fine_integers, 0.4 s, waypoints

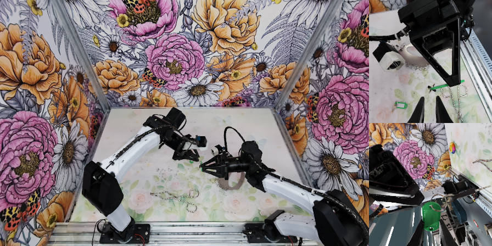R 192 -24 222, -5 99 -10, -29 -11 -95, 20. L 232 9 233, -18 -70 -69, -97 26 -1, 15. Camera -138 58 886, 65 0 -76, 0 -100 0
19198,-2362,22198,-16689,2041,2667,1964,23209,947,23308,14755,-19363,6428,1484

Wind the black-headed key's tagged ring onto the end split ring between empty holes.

19103,-2393,22504,-16611,1941,2574,1439,23025,1351,22782,15030,-19348,6075,1426
